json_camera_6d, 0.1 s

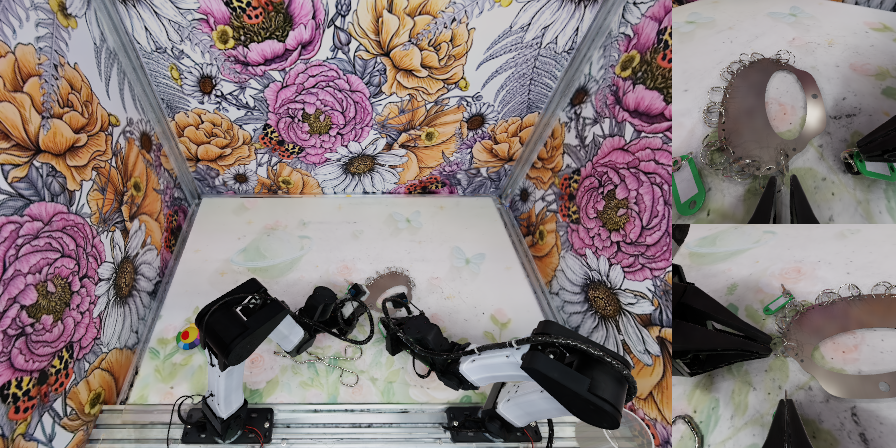R 131 263 884, -50 -18 85, 85 -27 45, 1. L 71 240 921, 76 -4 65, 51 65 -56, 10. Camera 886, 0 -65 -76
{"right": {"position": [0.131, 0.263, 0.884], "rotation": [-0.148, -0.946, -0.288, 0.854, -0.269, 0.446], "gripper": 0.001}, "left": {"position": [0.071, 0.240, 0.921], "rotation": [0.398, -0.758, -0.516, 0.509, 0.651, -0.563], "gripper": 0.010}}

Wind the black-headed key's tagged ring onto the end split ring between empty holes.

{"right": {"position": [0.131, 0.258, 0.882], "rotation": [-0.129, -0.943, -0.307, 0.855, -0.262, 0.447], "gripper": 0.000}, "left": {"position": [0.071, 0.240, 0.922], "rotation": [0.398, -0.759, -0.516, 0.509, 0.650, -0.563], "gripper": 0.011}}
